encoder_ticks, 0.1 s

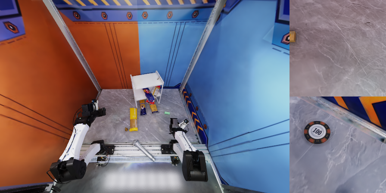R joints -1 52 12 -23 45 44, 170 -430 56, 31 -72 -63, -86 -49 14, 70. L joints 8 53 48 -38 1 0, 284 345 211, 72 10 -69, 14 -99 0, 87. Camera -127 -67 890, 65 0 -76, -1 -100 -1
2034,2643,2189,1781,2557,2544,70,2144,2651,2591,1619,2058,2053,87

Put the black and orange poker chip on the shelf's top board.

2042,2624,2206,1836,2561,2545,70,2144,2651,2591,1619,2058,2053,87
